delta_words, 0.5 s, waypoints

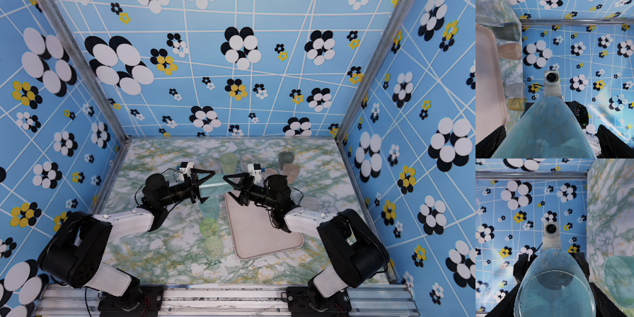R -40 658 426, -93 3 38, 3 100 -1, 63. L -93 653 433, 93 0 37, 0 -100 0, 91. Camera 876, -1 77 64, 100 1 0

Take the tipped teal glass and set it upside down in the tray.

R right 28 down 2 away 31 tipaway 2 ccw 1 tipright 8 close 41 L left 64 down 4 near 15 tipaway 1 cw 1 tipleft 4 open 1
